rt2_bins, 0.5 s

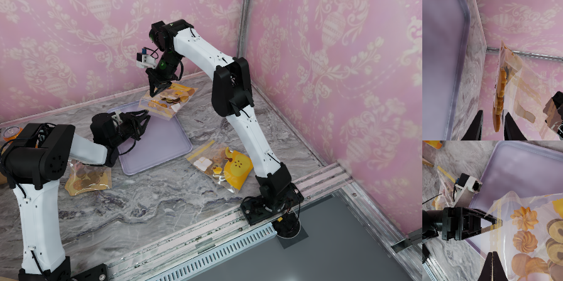R 464 -73 191, 10 54 -84, 50 -75 -43, 2. L 463 -28 101, 56 -82 -11, 15 -3 99, 22. Camera -200 -9 712, 58 -25 -78, -40 -92 -1

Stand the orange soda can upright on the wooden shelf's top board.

0 143 137 109 104 112 129 255 106 182 139 157 127 151 83
